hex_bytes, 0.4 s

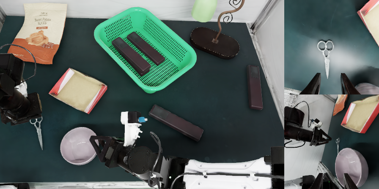R -91 584 163, -82 28 51, 44 87 23, 33. L -314 645 252, -2 100 7, 93 0 36, 36. Camera 728, 4 88 47, 100 -5 0

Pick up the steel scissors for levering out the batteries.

76B7868588617E584DA2E7FC7FE8117FE80080E99D
